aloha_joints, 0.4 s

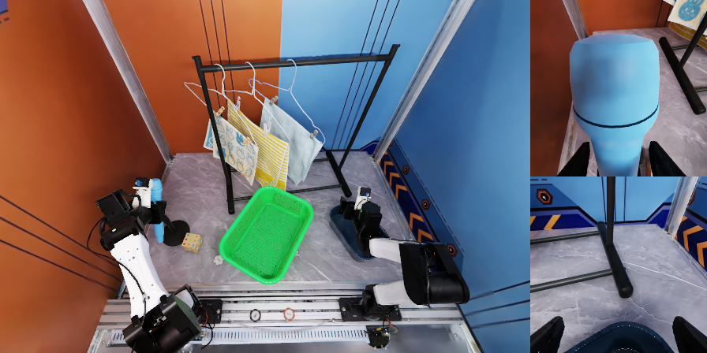R joints 1 83 21 42 9 3, 378 -323 109, 94 -14 -32, -15 -99 1, 93. L joints 38 61 58 -39 27 27, 287 427 240, 81 2 -59, -1 -100 -5, 53. Camera -129 54 877, 64 -1 -77, -1 -100 0
[0.661, 1.073, 1.009, -0.685, 0.469, 0.470, 0.57, 0.015, 1.445, 0.364, 0.729, 0.154, 0.047, 1.00]

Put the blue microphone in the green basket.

[0.648, 1.074, 0.980, -0.646, 0.434, 0.445, 0.56, 0.015, 1.445, 0.364, 0.729, 0.154, 0.047, 1.00]
